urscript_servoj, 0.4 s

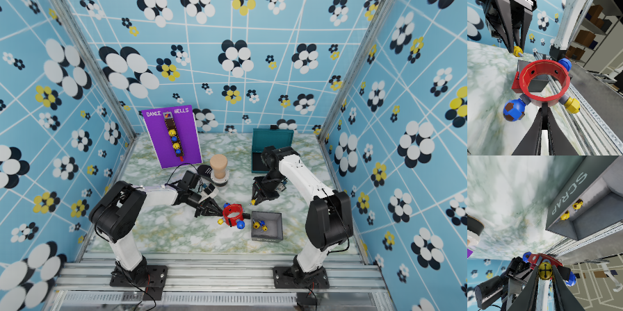R joints 18 97 82 -81 -29 79, 243 -137 155, -25 43 -86, -89 -46 3, 20. L joints -29 104 49 -5 78 41, 206 2 115, -39 -90 -18, -89 32 33, 8. Camera -110 -53 880, 63 1 -78, 1 -100 0
servoj([0.3213, 1.7000, 1.4315, -1.4158, -0.5065, 1.3789]) # right
rq_move(201) # right
servoj([-0.5024, 1.8151, 0.8552, -0.0876, 1.3598, 0.7129]) # left
rq_move(233) # left

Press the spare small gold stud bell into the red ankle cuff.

servoj([0.3325, 1.6952, 1.4213, -1.4157, -0.5136, 1.3933]) # right
rq_move(255) # right
rq_move(255) # left
